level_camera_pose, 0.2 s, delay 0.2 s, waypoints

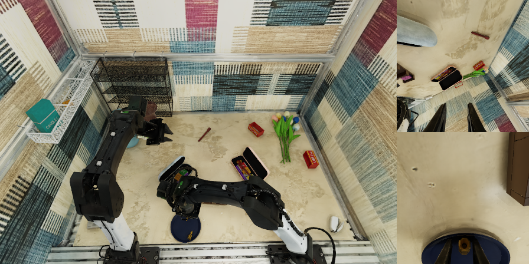R -51 853 261, 0 100 0, 96 1 -26, 25. L -122 646 503, 60 75 28, 8 -41 91, 25. Camera 875, -1 77 63, 100 1 0
R487713315500600500596501474025 L469662376560575528508459591025

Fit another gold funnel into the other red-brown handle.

R488713315499600501596501473017 L470662376560575528508459591026
